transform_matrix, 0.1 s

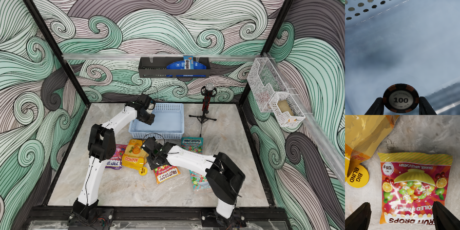R 249 3 100, 34 17 -92, 44 -90 -1, 70. L 530 80 75, 39 -17 -91, -42 -91 -1, 39. Camera -118 -74 912, 64 1 -77, 1 -100 0
right matrix: 0.831 0.438 0.343 0.249 0.403 -0.899 0.173 0.003 0.384 -0.006 -0.923 0.100; gripper: 0.070
left matrix: 0.820 -0.420 0.389 0.530 -0.385 -0.908 -0.168 0.080 0.424 -0.012 -0.906 0.075; gripper: 0.039

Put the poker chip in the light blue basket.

right matrix: 0.849 0.446 0.284 0.237 0.428 -0.895 0.127 0.002 0.311 0.014 -0.950 0.087; gripper: 0.068
left matrix: 0.841 -0.386 0.380 0.537 -0.354 -0.923 -0.154 0.086 0.410 -0.005 -0.912 0.043; gripper: 0.036
